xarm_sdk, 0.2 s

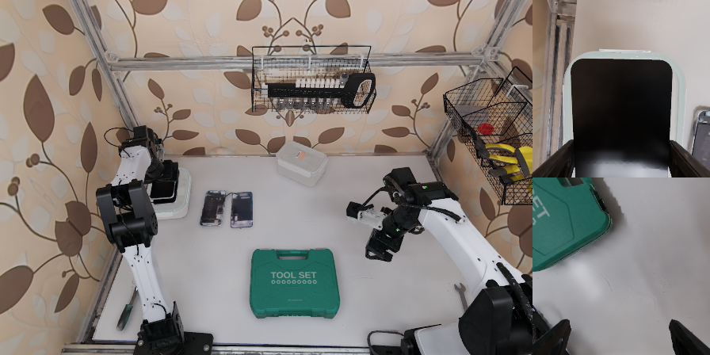R 247 -219 159, 10 22 -97, 90 -44 0, 91. L 487 451 109, 37 8 -93, 17 -99 -2, 78. Camera -176 18 893, 66 7 -75, 7 -100 -4
right.set_servo_cartesian([247.2, -218.5, 159.2, -179.9, -13.9, 63.9])
right.set_gripper_position(844)
left.set_servo_cartesian([486.9, 451.4, 108.9, -179.0, -22.0, 9.3])
left.set_gripper_position(721)

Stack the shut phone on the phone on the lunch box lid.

right.set_servo_cartesian([247.1, -218.7, 159.2, -179.9, -14.0, 64.0])
right.set_gripper_position(850)
left.set_servo_cartesian([481.5, 449.2, 91.5, -179.8, -19.9, 9.6])
left.set_gripper_position(512)
